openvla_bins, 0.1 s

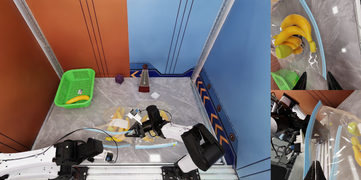R -45 241 734, -93 35 -12, -13 2 99, 3. L -200 306 750, 22 14 97, -30 95 -7, 36. Camera 880, 0 -65 -76

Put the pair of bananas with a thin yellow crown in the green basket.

128 128 128 128 128 128 0 128 129 131 130 128 128 97
